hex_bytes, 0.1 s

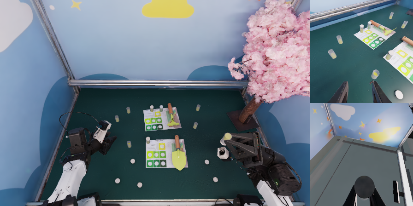R 227 470 260, -89 -41 19, -23 5 -97, 20. L -199 756 429, 51 47 72, 82 -1 -57, 38. Camera 895, 1 76 65, 100 -1 0

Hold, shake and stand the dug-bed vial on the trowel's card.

8008008007FA8077FDECD80080080080080080098F
